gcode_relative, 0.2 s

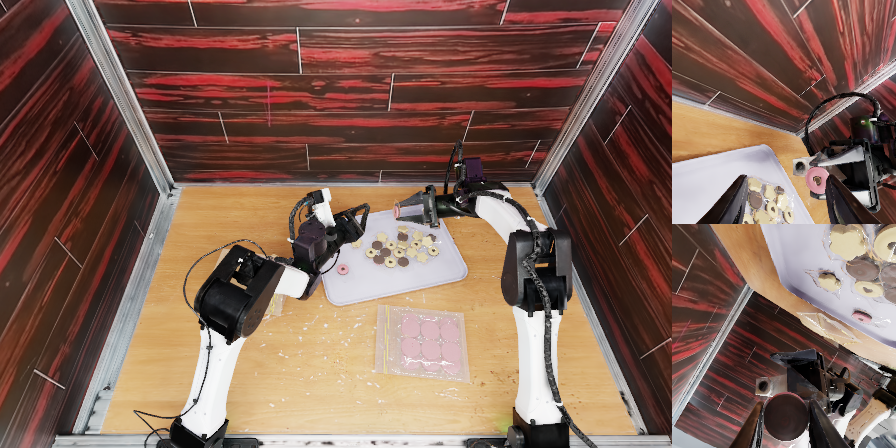R 517 -111 145, 12 93 -34, -86 -8 -51, 29. L 511 -3 156, 80 -61 2, -42 -52 74, 53. Camera -126 52 899, 63 0 -78, 0 -100 0

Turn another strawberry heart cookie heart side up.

T1 G91 G1 X0.9 Y-2.2 Z0.7 A0.4 B0.2 C-0.5 S25.9
T2 G91 G1 X-8.6 Y-20.2 Z-1.3 A-3.4 B-0.5 C-2.4 S54.1
